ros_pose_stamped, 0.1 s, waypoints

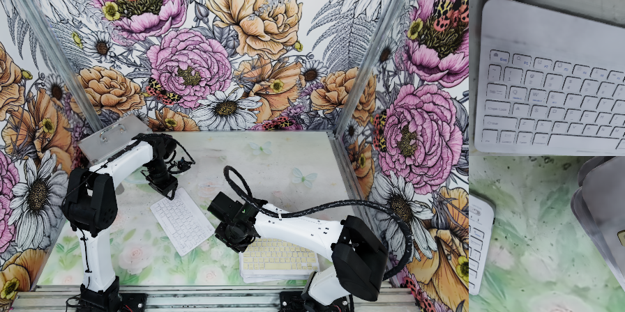R 165 -46 95, 11 25 -96, -51 -81 -28, 40. L 345 177 84, -13 -7 -99, -63 -76 14, 40. Camera -147 -66 877, 65 0 -76, -1 -100 0
right_pose: {position: {x: 0.1648, y: -0.0462, z: 0.0954}, orientation: {x: -0.952, y: 0.271, z: -0.020, w: 0.139}}
right_gripper: {position: 0.0396}
left_pose: {position: {x: 0.3454, y: 0.1773, z: 0.0839}, orientation: {x: 0.938, y: -0.339, z: -0.052, w: 0.054}}
left_gripper: {position: 0.0401}

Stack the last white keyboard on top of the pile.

right_pose: {position: {x: 0.1804, y: 0.0129, z: 0.0837}, orientation: {x: -0.925, y: 0.343, z: -0.054, w: 0.152}}
right_gripper: {position: 0.0397}
left_pose: {position: {x: 0.3647, y: 0.1907, z: 0.0700}, orientation: {x: 0.906, y: -0.399, z: -0.078, w: 0.122}}
left_gripper: {position: 0.0398}
